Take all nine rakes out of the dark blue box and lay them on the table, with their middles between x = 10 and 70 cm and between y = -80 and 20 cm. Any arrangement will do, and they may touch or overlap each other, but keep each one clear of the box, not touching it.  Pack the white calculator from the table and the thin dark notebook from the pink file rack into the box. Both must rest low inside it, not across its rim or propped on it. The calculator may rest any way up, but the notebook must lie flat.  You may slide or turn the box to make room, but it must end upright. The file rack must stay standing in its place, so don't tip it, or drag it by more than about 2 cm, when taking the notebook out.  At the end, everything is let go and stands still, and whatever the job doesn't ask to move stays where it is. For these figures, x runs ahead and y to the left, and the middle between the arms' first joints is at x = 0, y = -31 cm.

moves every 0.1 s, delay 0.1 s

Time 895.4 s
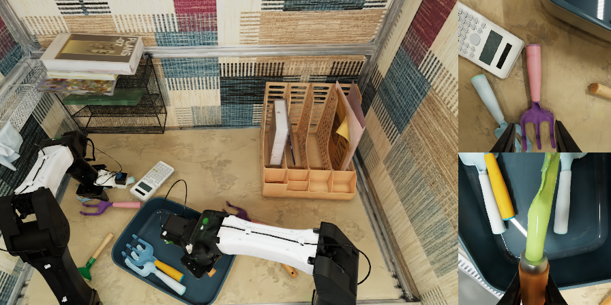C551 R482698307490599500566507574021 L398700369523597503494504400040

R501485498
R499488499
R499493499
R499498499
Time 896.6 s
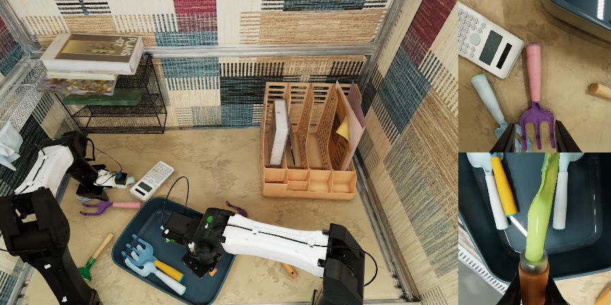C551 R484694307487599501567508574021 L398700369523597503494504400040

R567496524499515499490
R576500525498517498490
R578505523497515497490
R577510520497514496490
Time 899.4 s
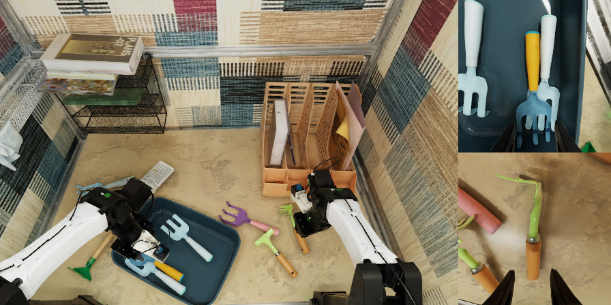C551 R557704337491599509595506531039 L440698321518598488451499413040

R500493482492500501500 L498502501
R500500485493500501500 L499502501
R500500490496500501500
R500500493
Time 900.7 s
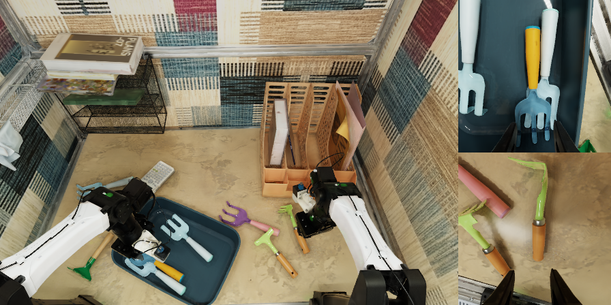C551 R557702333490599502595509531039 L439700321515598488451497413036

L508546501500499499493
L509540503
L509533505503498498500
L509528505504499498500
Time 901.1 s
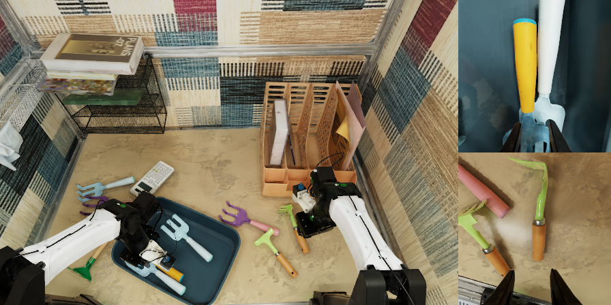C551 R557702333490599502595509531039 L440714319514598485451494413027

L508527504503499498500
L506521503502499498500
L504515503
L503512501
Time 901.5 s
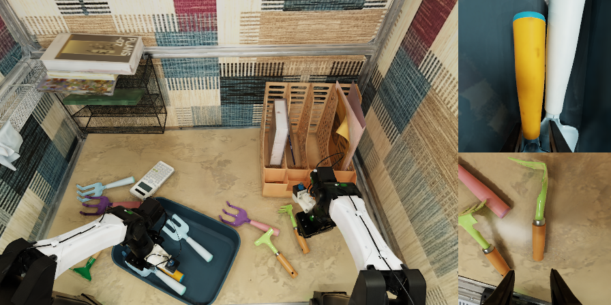C551 R557702333490599502595509531039 L442720320515598487451496413027

L502511499
L502511499500499499473
L501511499500499499473
L500511497499499500485
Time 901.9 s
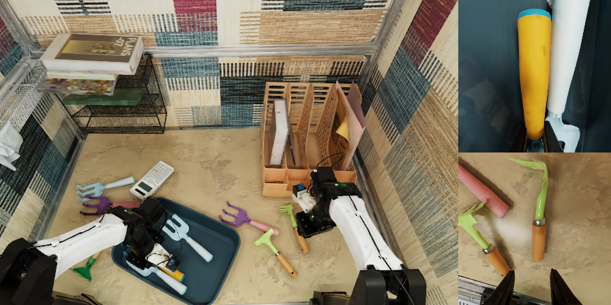C551 R557702333490599502595509531039 L443720320516598488451497413016

L500511497499499500485
L500511497499499500485
L500499498
L500488498
L499473496
L498459497
L495443492
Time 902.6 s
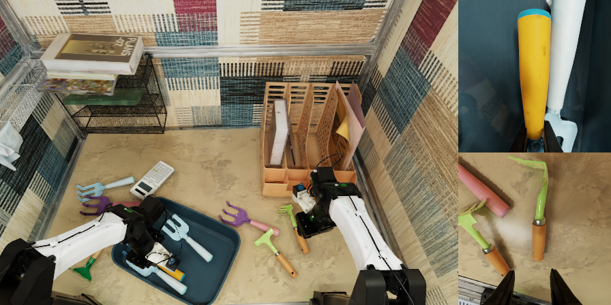C551 R557702333490599502595509531039 L443715321516598489451498413016

L491435485
L487441480
L486451478496500502490
L488472480495500503490
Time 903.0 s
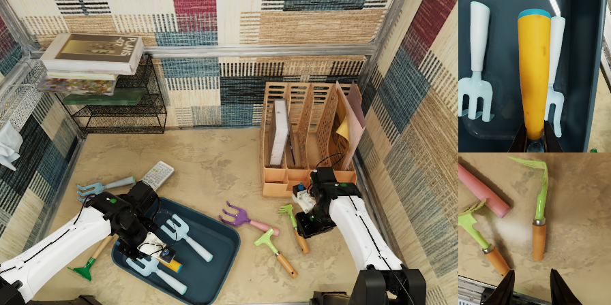C551 R557702333490599502595509531039 L443696320518598492451502413016

L491486485495500502490
L493494490497500502490
L496495495
L498495497
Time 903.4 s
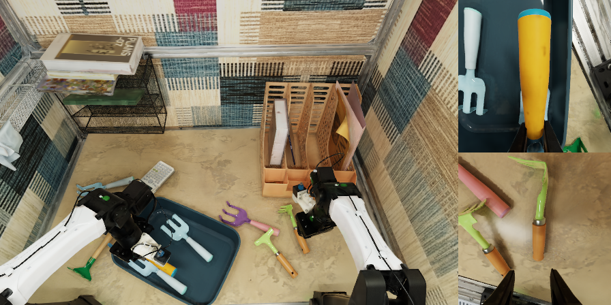C551 R557702333490599502595509531039 L441694317516598488451497413016

L498495498
L498495499
L499496500
L500497500
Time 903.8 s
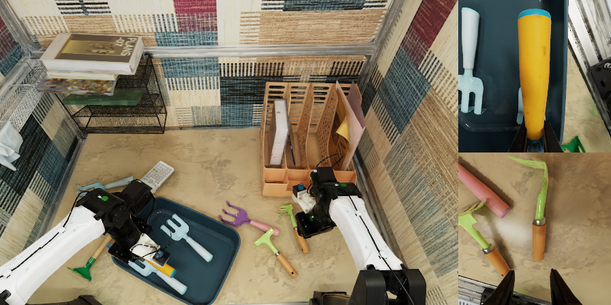C551 R557702333490599502595509531039 L440693316516598488451497413016

hold
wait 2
L486500511500495500490
L473500521500490500490
R487495497500496500500 L454500535500484501490
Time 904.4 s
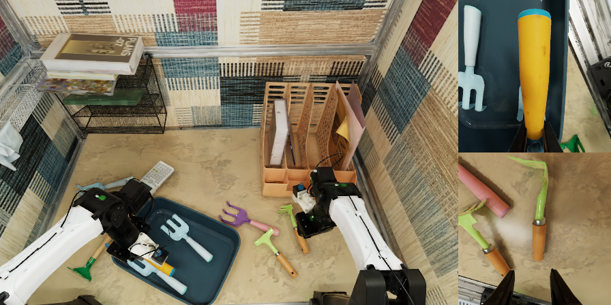C551 R557702333490599502595509531039 L438692318516598489455497411016

R473490493500491500500 L444502542500482502490
R450484487501485500500 L438504546499482503490
R436478483501482500500 L436505547499483503490
R428478482502485500500 L436506548500482502490
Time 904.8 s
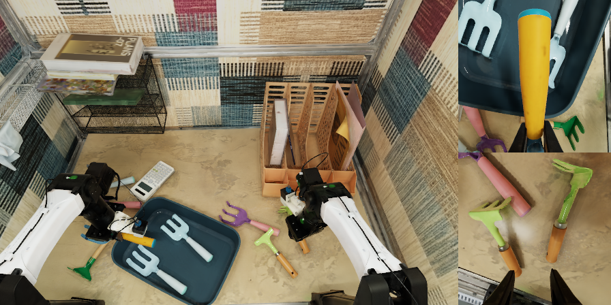C551 R547701330490599500589509544039 L419691331517598494480497402016

R428482482502489500500 L436507549500481502490
R428491481501493500500 L443525544500484502490
R428497482500495499500 L450543540500487502490
R426500485501496500500 L468562526500494501490
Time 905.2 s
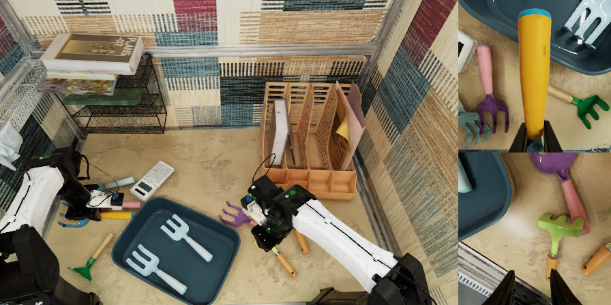C551 R523697322489599499578509562039 L398694346516599498503497400016

R423499488503496501500 L481571518
R421499489504495502500 L492564509
R419499489504494503500 L495553508
R418499488504493503500 L495536509503501501490
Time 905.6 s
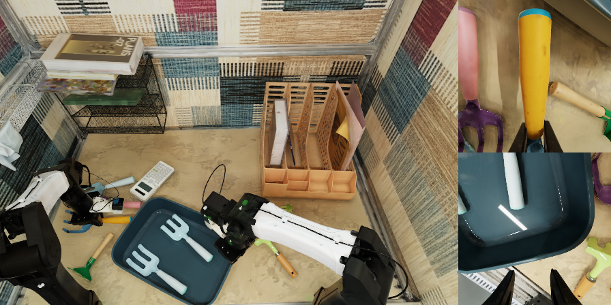C551 R499699315491599496570509571039 L393713350516599496507495400016

R418500487504492503500 L496526507
R418500485504492503500 L497518503501500500525
R419501484503491503500 L498515499499500500525
R430501485503492502500 L499514496498500499520
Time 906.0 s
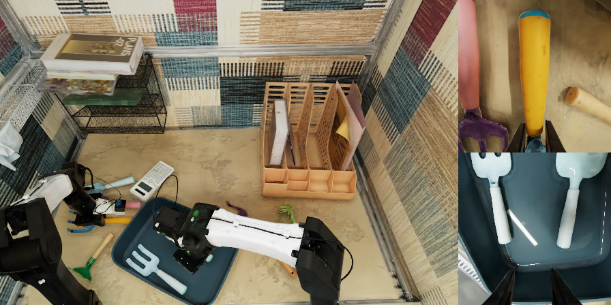C551 R469699309487599497559510580039 L392717353514599501507500400039

R443502486502493500500 L500514494497500499500
R469502491502496498500 L500503493497500499500
R488501495501498498500 L501491493496500499500
R501501498501500497500 L501472493497500499500
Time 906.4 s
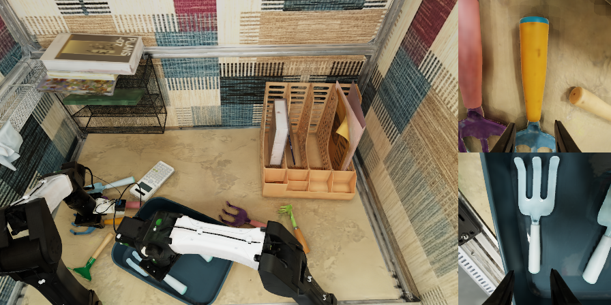C551 R454700306486599497553510584039 L392717353514599500507499400040

L500453495
L500449496
L501452493
R497500500 L502471489497501499500
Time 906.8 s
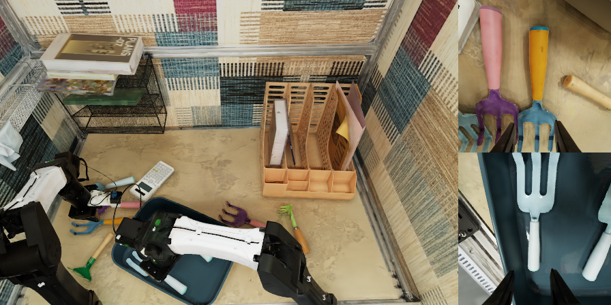C551 R455700306487599497553509584039 L391705354514599502507501400040

R497501499 L502487488495501499500
R498503498 L502495490496500499500
R499502498 L500497494
R500501499 L500497497
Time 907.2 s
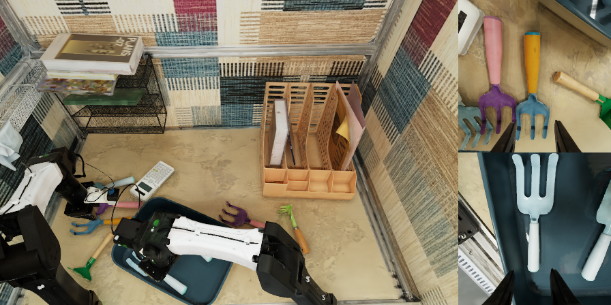C551 R455700306488599498554508584039 L392701352515599499507498400040

L499497498
L499497499
L499497499
L499497500
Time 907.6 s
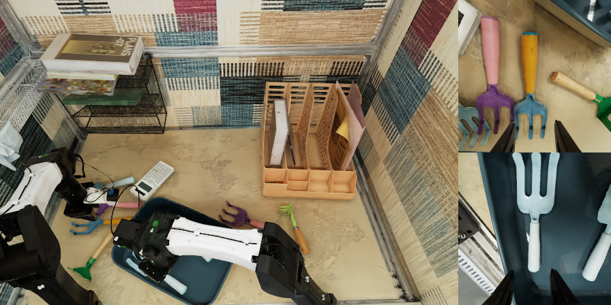C551 R455700306488599498554508584039 L392701352515599498507497400040

L500498500
hold
hold
hold
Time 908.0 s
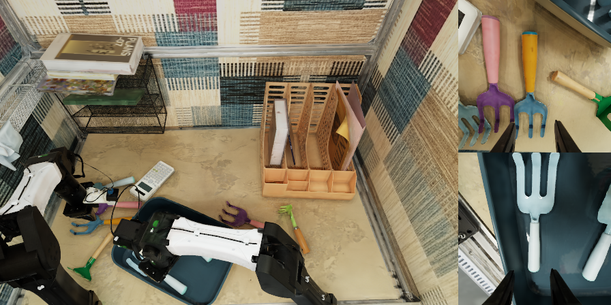C551 R455700306488599498554508584039 L392700352515599498508497400040

hold
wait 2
R498512501499500501500
R497525502497499502500
R495541504495499503492
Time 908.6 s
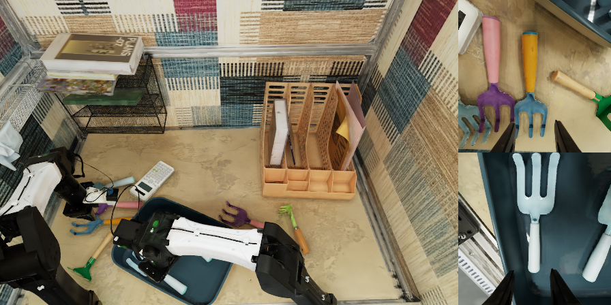C551 R455703306488599498554508584039 L392700352515599498508497400040

R493548505494499504492
R489544505495499505495
R487539504497498505500
R486534501498498504500
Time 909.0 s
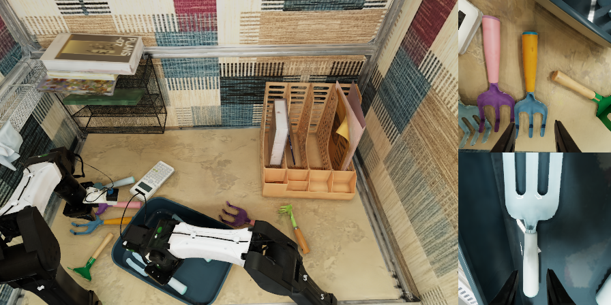C551 R454716307487599494554512583031 L392700352515599498507497400040

R487531500499498504500
R491527500499498503500
R495523500
R497515500
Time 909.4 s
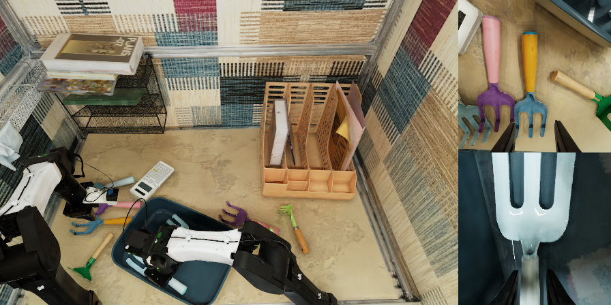C551 R452723307485599494554513583031 L392700352515599498507497400040

R498510500
R499508500499499500469
R500508499499499500469
R501509499499499500481
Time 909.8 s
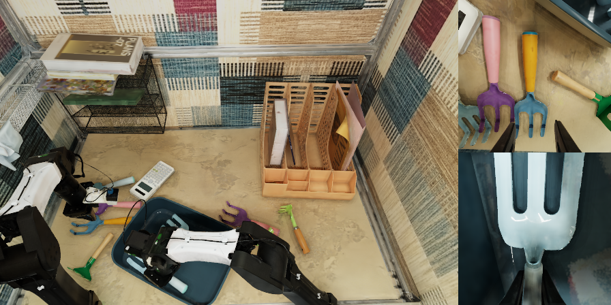C551 R451724307484598494554514583019 L392700352515599498507497400040

R501508499499499500481
R501508499499499500481
R501496499
R501483499
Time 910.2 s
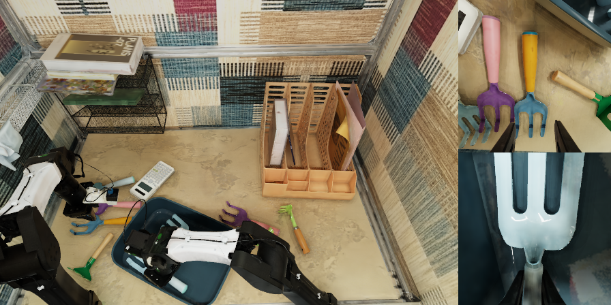C551 R451724307483598494553515583019 L392700352515599498507497400040

R503468499
R504453499
R508434498
R513420496
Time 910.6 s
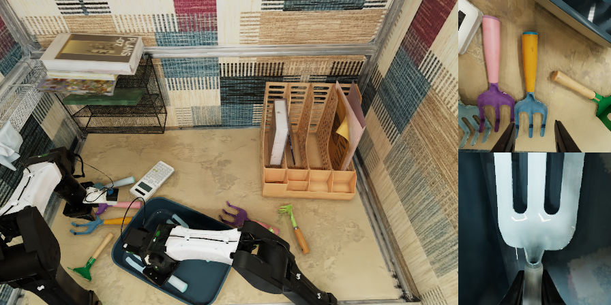C551 R451718307485599493553514584019 L392700352515599498507497400040

R517418495
R518421495
R516444495
R514465495
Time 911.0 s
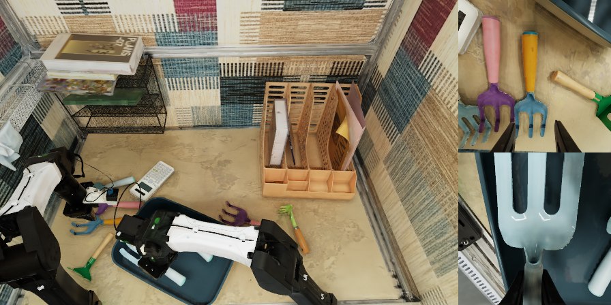C551 R452700307483598494553515584019 L392700352515599498507497400040

R512478495
R508480496
R505480497
R504479498
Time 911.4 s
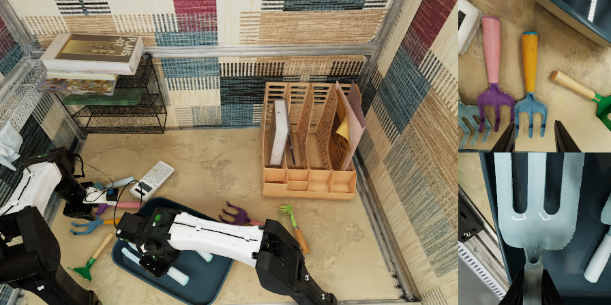C551 R455700306487599492553514583019 L392700352515599498507497400040

R502479498500500503490
R500481499500500504490
R499488500
R500497500
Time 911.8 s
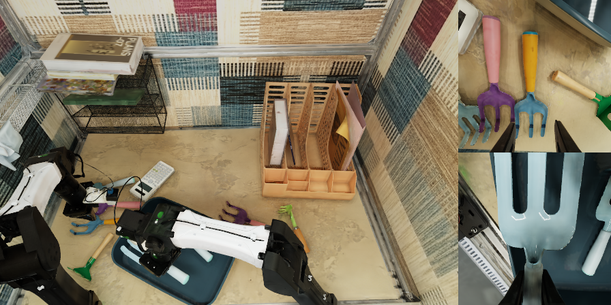C551 R455694306483598493553515584019 L392700352515599499507497400040

R500504500
R500505500
R500505501
R500505501
R500505501
R500505501
R500505500
R500504500
R500504500
R518501504501503499490
R536498508501507499490
